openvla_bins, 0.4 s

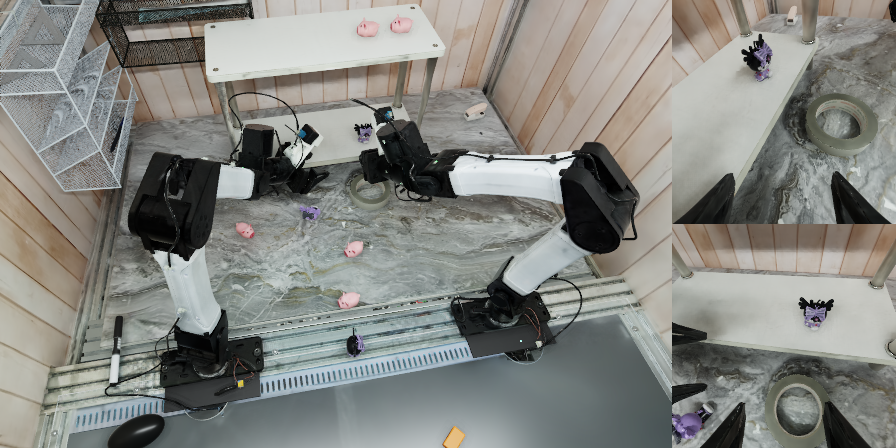R 86 -153 923, -32 -34 88, 94 -25 25, 54. L -48 -142 982, 71 -20 68, 58 72 -39, 67. Camera 831, 0 -58 -81

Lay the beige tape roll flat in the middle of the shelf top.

108 174 193 108 150 123 137 79 158 86 133 110 112 184
